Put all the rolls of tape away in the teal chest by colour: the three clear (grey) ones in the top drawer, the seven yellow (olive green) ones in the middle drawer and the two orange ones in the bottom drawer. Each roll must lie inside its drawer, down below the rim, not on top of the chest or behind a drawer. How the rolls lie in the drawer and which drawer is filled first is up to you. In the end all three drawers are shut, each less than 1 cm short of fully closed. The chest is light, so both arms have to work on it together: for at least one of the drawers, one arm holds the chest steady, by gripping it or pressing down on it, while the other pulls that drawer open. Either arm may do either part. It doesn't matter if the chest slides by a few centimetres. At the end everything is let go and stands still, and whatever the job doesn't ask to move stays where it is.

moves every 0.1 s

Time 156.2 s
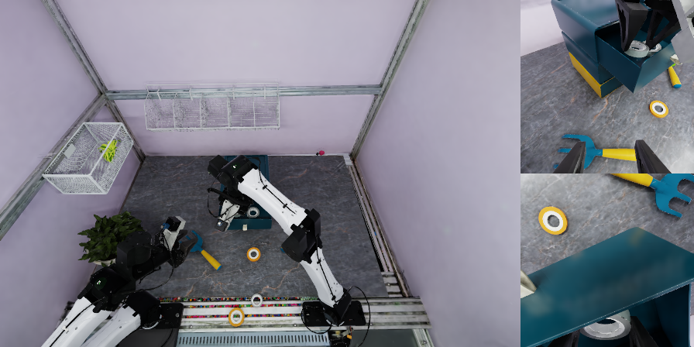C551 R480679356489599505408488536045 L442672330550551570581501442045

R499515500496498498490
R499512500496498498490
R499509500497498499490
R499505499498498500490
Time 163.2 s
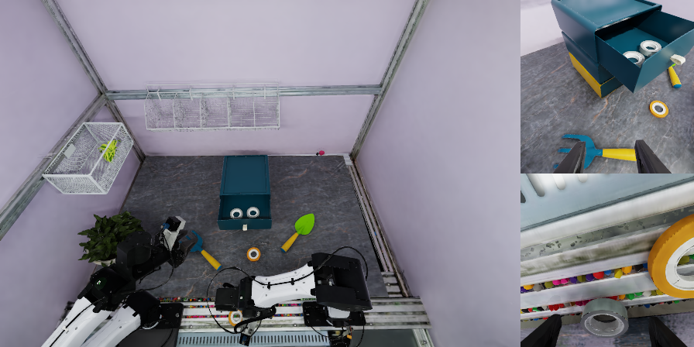C551 R498724293504599513403501524080 L442672330550551570581501442045

hold
hold
hold
hold
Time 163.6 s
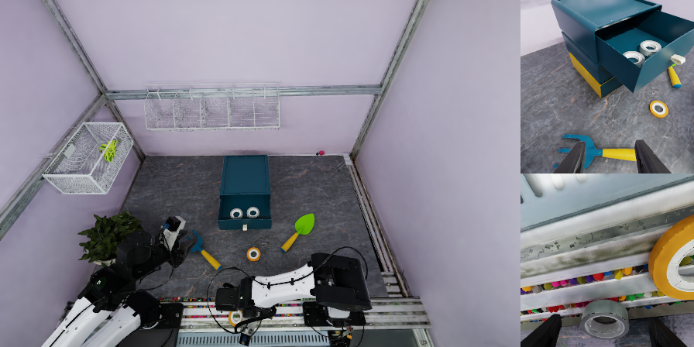C551 R498724293504599513403500525080 L442672330550551570581501442045

hold
R501500501500500499460
R501500501500499499460
R500500500500499500460
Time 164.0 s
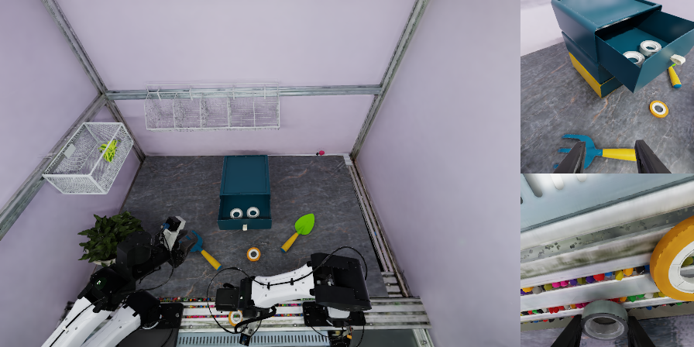C551 R499724293504599513403501525042 L442672330550551570581501442045

R500499500500499500460
R500499500500499500460
R500499500500499500460
R500499500500499500460
R500491500
R500483500
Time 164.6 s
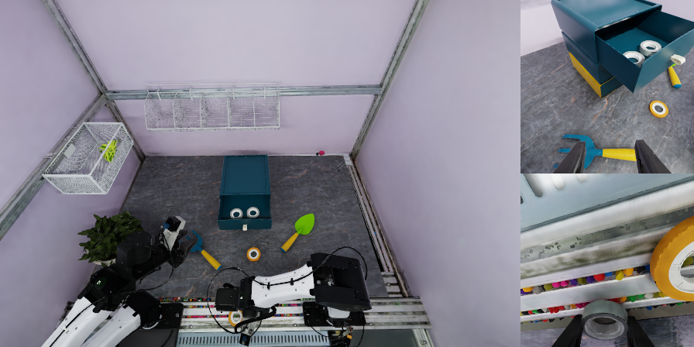C551 R499724293504599513403501525041 L442672330550551570581501442045

R500467503
R496451506501500502490
R494439517501501504490
R497436528502502503490
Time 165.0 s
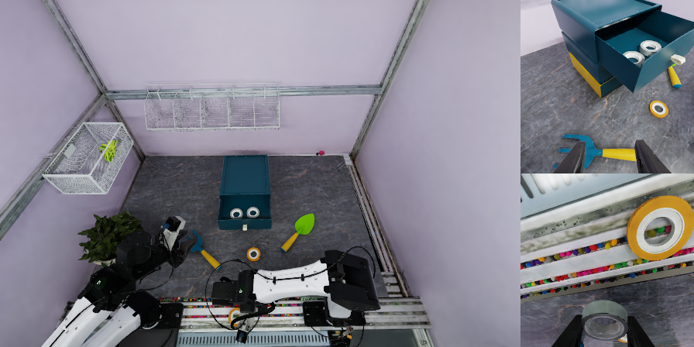C551 R496711296502599513403498526041 L442672330550551570581501442045

R502438538502502501490
R505440540502500500490
R505441541502499500490
R505441540502498500490
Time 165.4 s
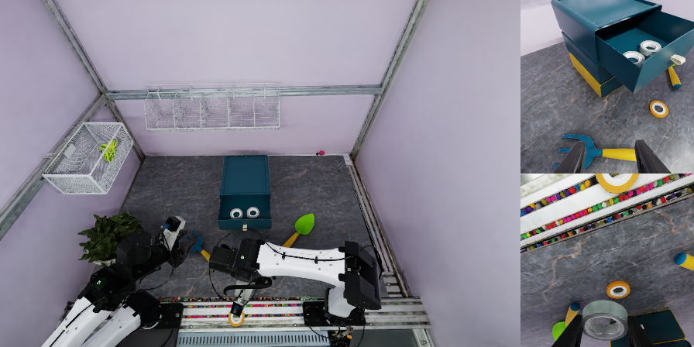C551 R495696308500599515405495531041 L442672330550551570581501442045

R505441541502497501490
R505444541502497501490
R506449542502496501490
R506452542501496501490
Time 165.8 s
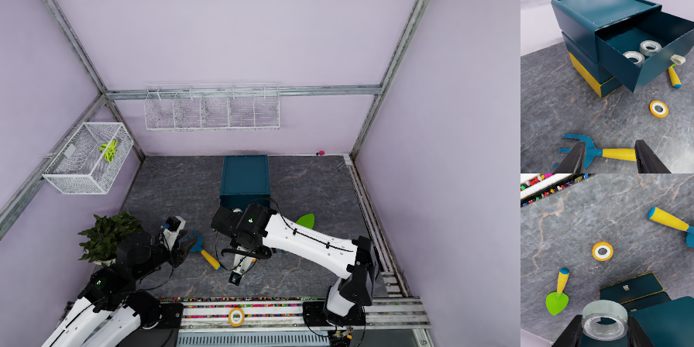C551 R494677323494598518406488532041 L442672330550551570581501442045

R505456544501495501490
R504458547500495502490
R503471543499494502490
R502482540498494502490
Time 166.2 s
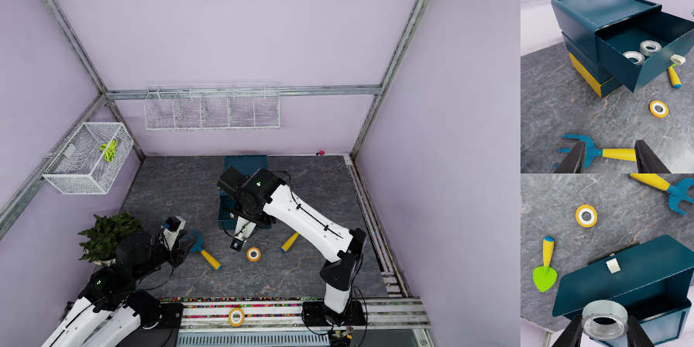C551 R495663343490597522407483532041 L442672330550551570581501442045

R501490534497494502490
R499500532496494501490
R498508532496495501490
R497520521494495498490
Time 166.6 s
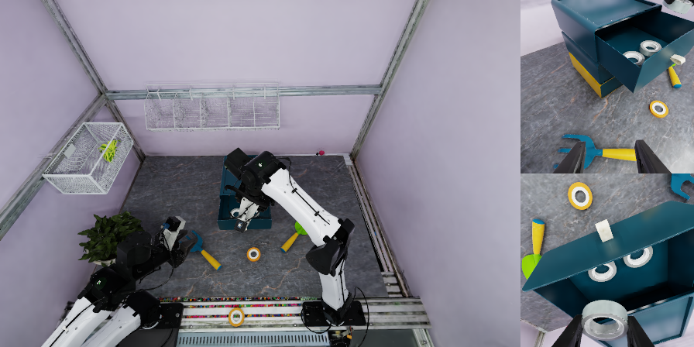C551 R496664355490598518406485531041 L442672330550551570581501442045

R496525512492496496490
R495518503494496497490
R496516501495497498490
R498513500496498498490
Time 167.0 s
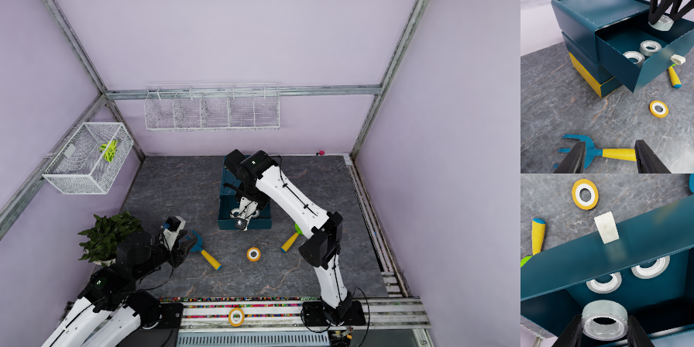C551 R495671357495599512405491530041 L442672330550551570581501442045

R498515501495499498490
R497517501495499497490
R498517501495499498490
R499513500497499499490
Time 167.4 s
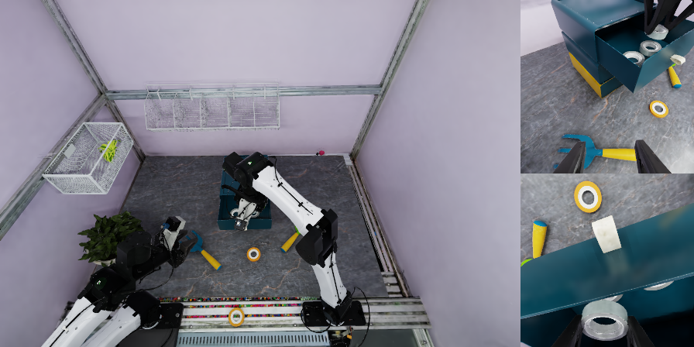C551 R495675358498600509405495530041 L442672330550551570581501442045

R499511500497499499490
R498509502
R497509503
R497510503
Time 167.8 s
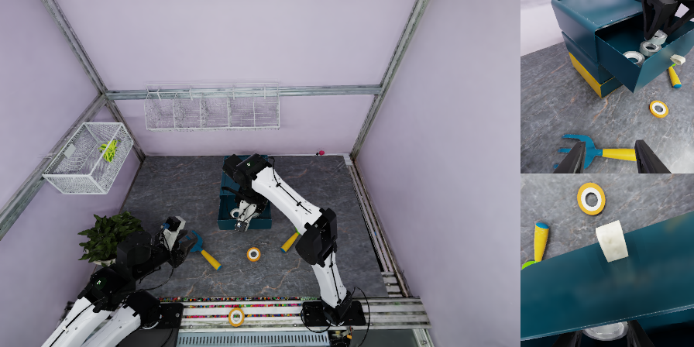C551 R495679357500600507404498530041 L442672330550551570581501442045

R497508503
R497503503
R497501503
R498501502
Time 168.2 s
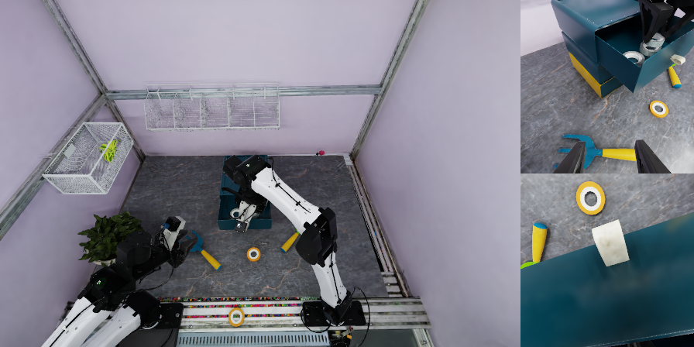C551 R495680358500600507404498529041 L442672330550551570581501442045

R498501501
R498501501
R498501501
hold
hold
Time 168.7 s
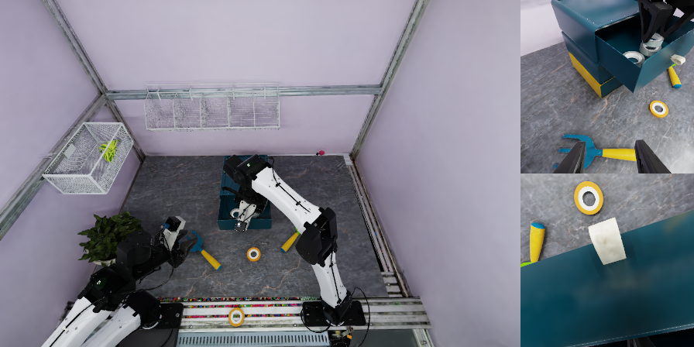C551 R495680358499600507404497529041 L442672330550551570581501442045

hold
hold
hold
R500501500499500499514
R500501500499500499510
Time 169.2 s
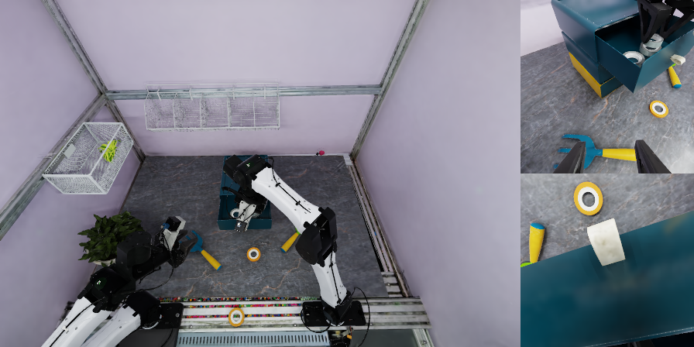C551 R494680358499600506404497529046 L442672330550551570581501442045

R500500500500500499509
R501497499
R501495499
R501495499
R501487498501500501500
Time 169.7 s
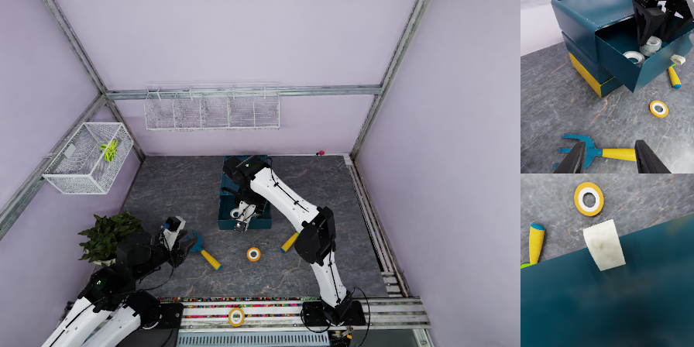C551 R494681358499600505404498529051 L442672330550551570581501442045

R501479497502500502500
R501467495506500505500
R502462491507500507500
R504470491505501505500
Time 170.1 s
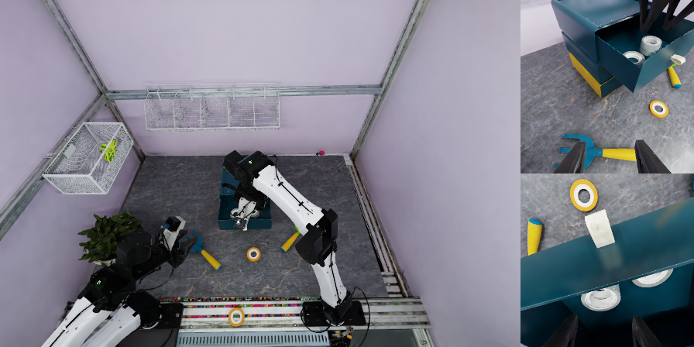C551 R494675359495599509405493529051 L442672330550551570581501442045

R513468488505503506500
R521471485503505505500
R535481482500507503500
R542490481498508501500
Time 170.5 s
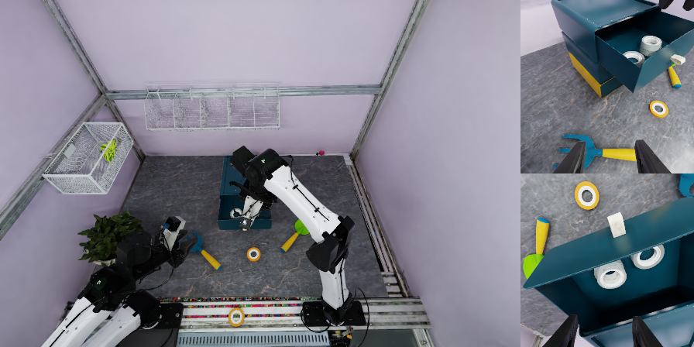C551 R500665355490599514406486531051 L442672330550551570581501442045

R544499484497509499500
R541505486497508499500
R538510486498507499500
R537512486498507499500
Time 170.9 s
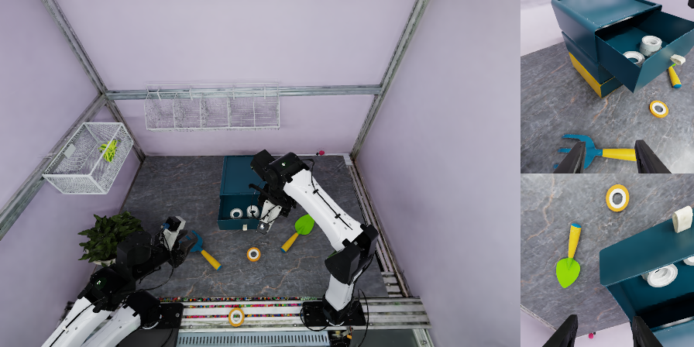C551 R516668349496599509409492540051 L442672330550551570581501442045

R531518487500506500500 L505500500501498500500
R526524488501505501500 L509500500501496500500
R522530489501504500500 L513499500501494500500
R516533492501504500500 L518499504502488500500
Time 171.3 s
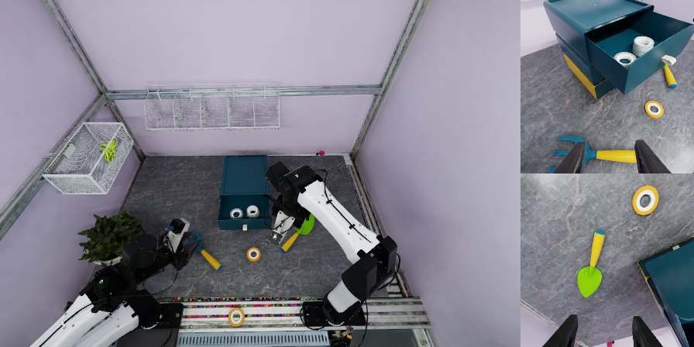C551 R526676343499600506411496546051 L446673328550551570581502441045

R511536494502503500500 L521498506503482499500
R509539494502503500500 L524495508504478498500
R509540494502503500500 L522490512506473496500
R509539495503504500500 L522483514508471494500
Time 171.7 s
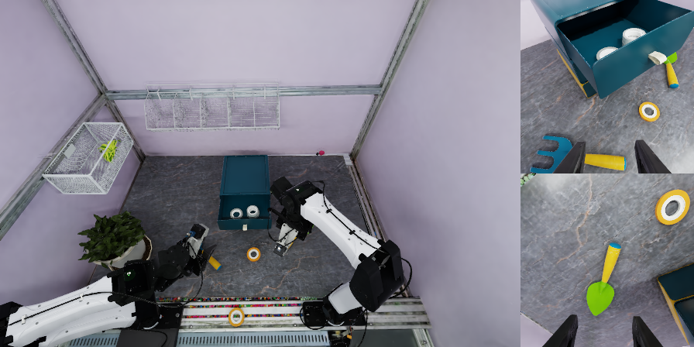C551 R531689338502600502412501547051 L458676326540555574586507449045

R508538495503504500500 L523479514509471492500
R506533497504505500500 L528479511509471491500
R505528499504505500500 L531481510509471491500
R504520502504504500500 L526484508508475492500
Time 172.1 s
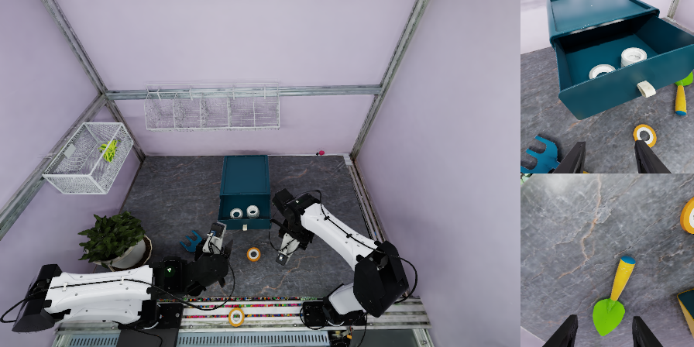C551 R533700335504600500413503549051 L471675328523550583595507470045

R502512503504504500500 L519487507508477493500
R501505504504503501500 L513489506507480495500
R501503503504503500500 L512492505506482498500
R502503501503502500500 L509495503505485500500
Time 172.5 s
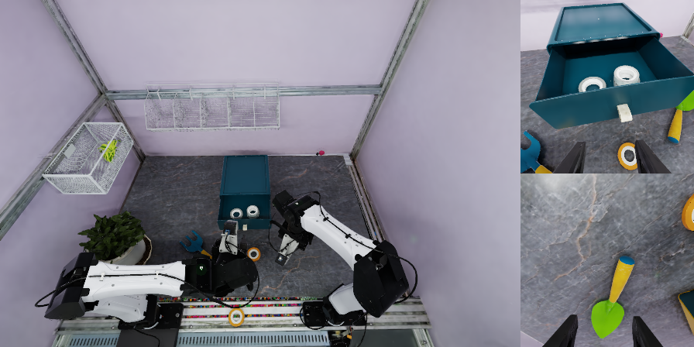C551 R533701336503600502413502550051 L478673329512546588599502486045

R503503499502502500500 L504497502505488501500
R503502499 L499497501504491502500
R502501499 L497497501504493503500
L499497502504494503500
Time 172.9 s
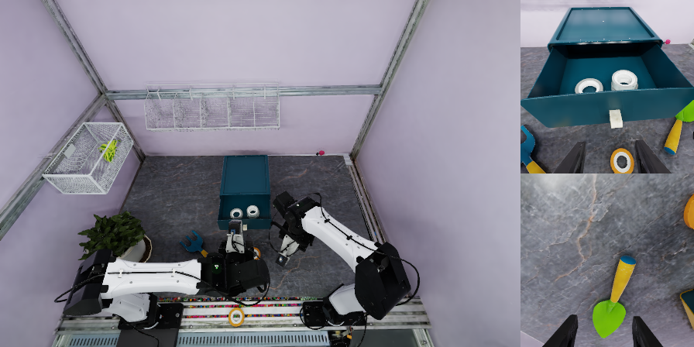C551 R534701336503600503414501551051 L482672330504544589600499496045

L500498502504494504500
L501499503504494504500
L501499503504494505500
L499498502504495505500
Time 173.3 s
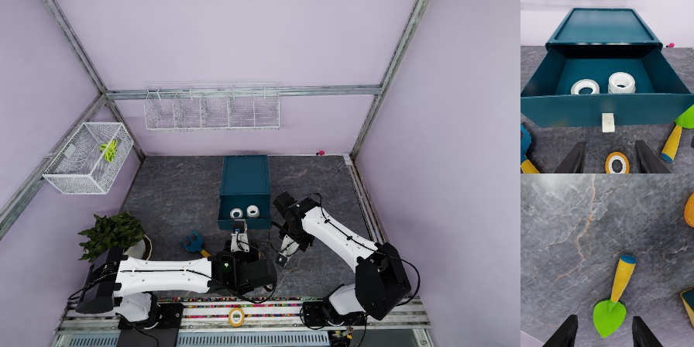C551 R534702336503600504414501551051 L484673331500544590600498501045

L497498501503496505500
L494497500503497505500
L493497500503498505500
L493498500503499506500
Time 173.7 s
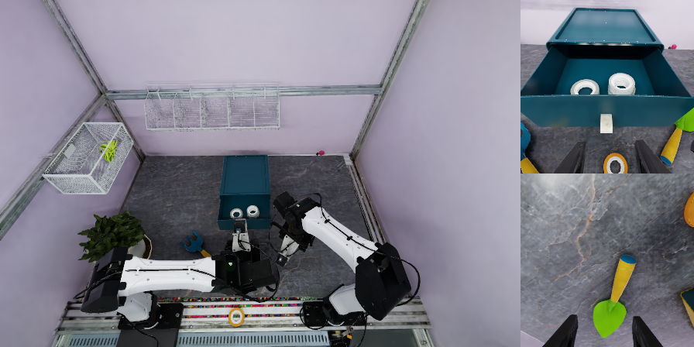C551 R534702336503600504414501551051 L484673331498543590600497503045

L494498500503499506500
L495498500503499505500
L497499499502500504500
hold
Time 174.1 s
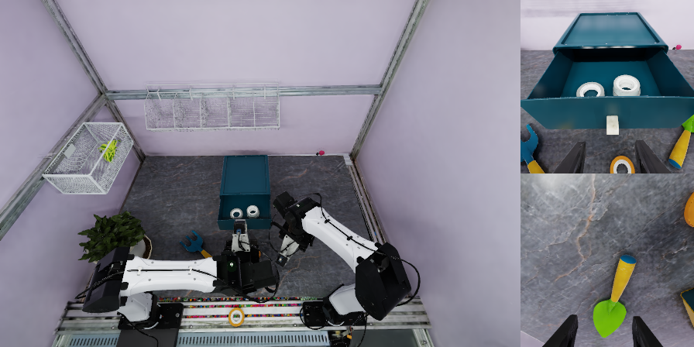C551 R534702336503600504414501551051 L483672331496541591600502504045

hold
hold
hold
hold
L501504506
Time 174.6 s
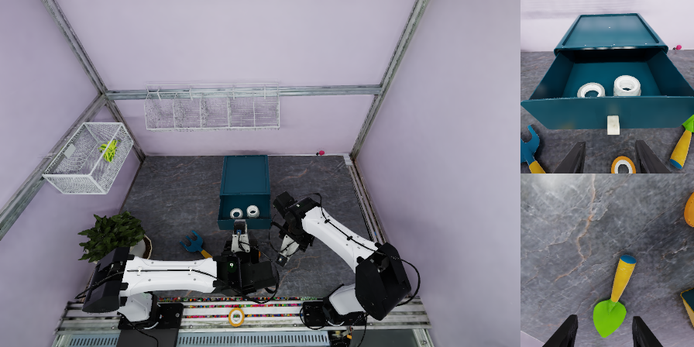C551 R534702336503600504414501551051 L483672331496541591600503504045

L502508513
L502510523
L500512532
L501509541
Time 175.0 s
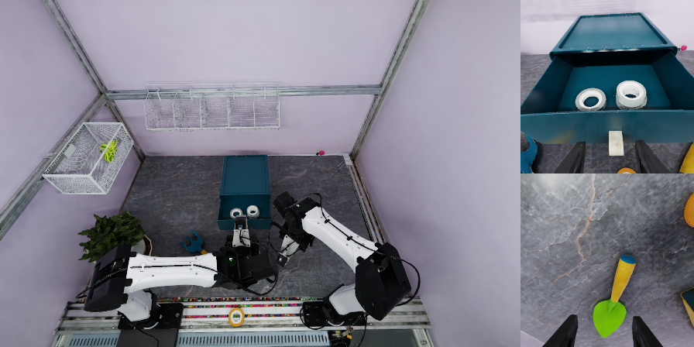C551 R534702336503600504414501551051 L483674336494540592600505505045

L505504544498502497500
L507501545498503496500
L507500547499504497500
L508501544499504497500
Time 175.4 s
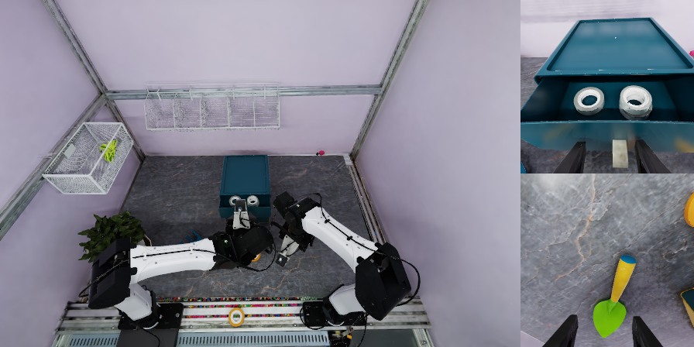C551 R534702336503600504414501551051 L481674350492540591600504507045

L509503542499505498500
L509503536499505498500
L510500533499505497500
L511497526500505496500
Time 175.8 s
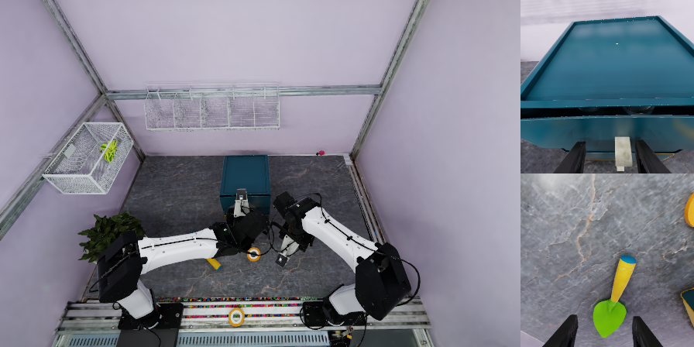C551 R534702336503600504414501551051 L481676362491541591600507506045

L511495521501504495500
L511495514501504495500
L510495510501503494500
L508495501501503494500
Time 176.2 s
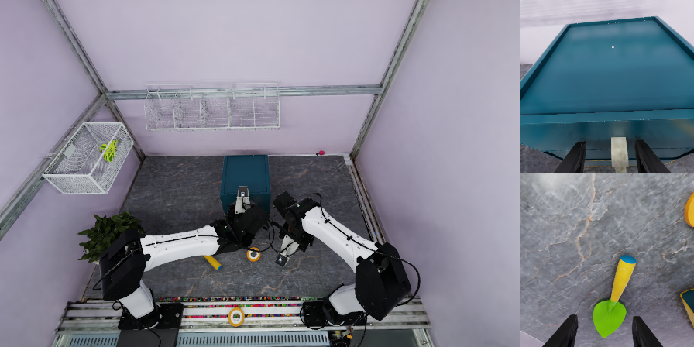C551 R534702336503600504414501551051 L481676364492542591600508505045

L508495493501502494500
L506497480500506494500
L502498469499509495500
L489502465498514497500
